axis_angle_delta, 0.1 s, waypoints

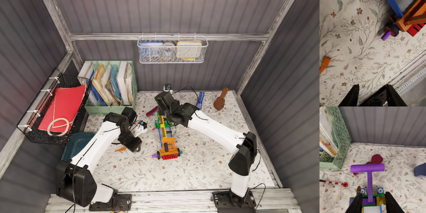R 410 19 273, 82 9 -57, 9 -100 -2, 32. L 219 184 157, -5 -23 -97, -63 -75 21, 39. Camera -107 67 894, 63 -1 -78, -2 -100 0

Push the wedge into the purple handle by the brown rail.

right position: 0.1 0.1 -0.2; rotation: -0.74 0.62 -0.27 0.3; gripper: 3.2
left position: 3.4 3.0 -2.9; rotation: 0.69 -0.17 -0.71 15.7; gripper: 3.9
